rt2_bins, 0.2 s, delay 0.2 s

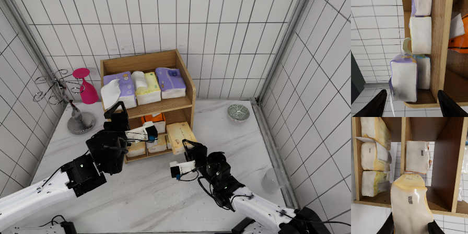R 303 -110 204, 83 54 -15, 13 7 99, 36. L 313 99 379, 100 0 -5, -5 2 -100, 86. Camera -123 -68 882, 64 0 -76, -1 -100 -1

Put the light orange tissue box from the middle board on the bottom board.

0 116 136 131 136 120 131 174 125 118 125 127 130 128 18
